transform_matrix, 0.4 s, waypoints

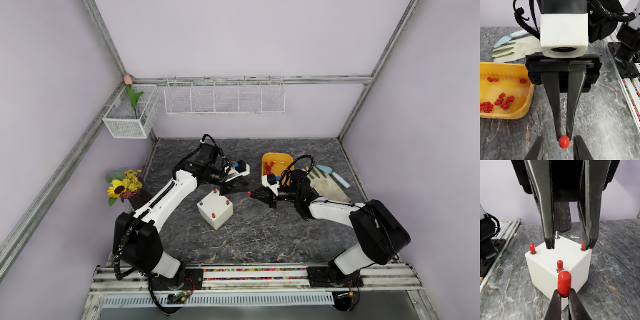R 261 4 183, 3 99 -12, 100 -4 -3, 9. L 268 36 234, -5 -87 -49, -100 5 1, 22. Camera -124 60 877, 63 -1 -78, -2 -100 0
right matrix: 0.037 0.999 0.034 0.261 0.122 -0.038 0.992 0.004 0.992 -0.033 -0.123 0.183; gripper: 0.009
left matrix: -0.015 -0.999 -0.045 0.268 -0.489 0.047 -0.871 0.036 0.872 0.009 -0.489 0.234; gripper: 0.022

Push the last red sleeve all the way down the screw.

right matrix: 0.021 0.999 0.037 0.264 0.102 -0.039 0.994 0.007 0.995 -0.017 -0.103 0.195; gripper: 0.004
left matrix: -0.015 -0.999 -0.044 0.268 -0.490 0.046 -0.871 0.036 0.872 0.008 -0.490 0.234
